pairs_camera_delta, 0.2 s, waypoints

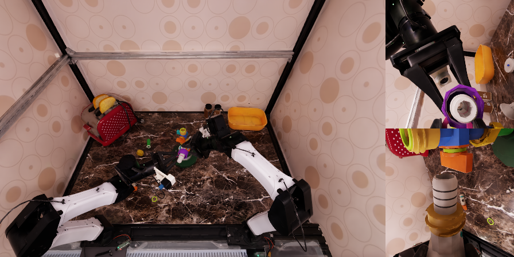R -25 84 759, -78 21 59, 53 72 45, 31. L -72 118 726, 90 -35 27, 7 73 68, 26. Camera 878, 1 -64 -77

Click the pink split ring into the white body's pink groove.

R: position x=-1 y=+1 z=+0 rotation rx=+0.4 ry=+0.5 rz=+0.1 grip=-10 | L: position x=+4 y=+3 z=+3 rotation rx=-0.3 ry=-0.7 rz=+0.0 grip=-4
